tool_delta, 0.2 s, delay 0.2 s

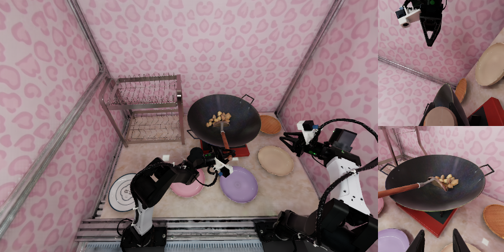R 413 580 430, -62 28 73, 77 2 64, 30. L 186 653 394, 97 -11 22, 18 93 -33, 18. Camera 871, -2 75 66, 100 3 0

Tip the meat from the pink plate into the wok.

R500500500500500500501 L501501500500500500539
